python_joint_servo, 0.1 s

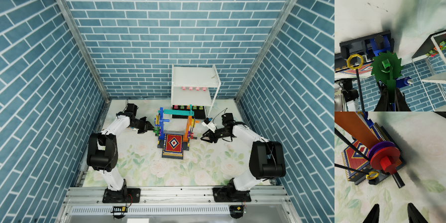R joints 0 92 57 -41 -46 -42, 310 -183 100, 16 72 -67, 77 -51 -37, 40. L joints -6 101 73 -45 45 -92, 358 145 127, 13 -73 -67, 96 -8 28, 11. Camera -122 58 892, 63 -1 -78, -1 -100 0
right.servo_j([0.002, 1.607, 0.998, -0.724, -0.802, -0.732])
right.gripper.move(0.040)
left.servo_j([-0.108, 1.768, 1.279, -0.778, 0.786, -1.605])
left.gripper.move(0.011)

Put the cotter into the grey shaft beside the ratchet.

right.servo_j([-0.003, 1.729, 1.106, -0.766, -0.969, -1.034])
left.gripper.move(0.000)
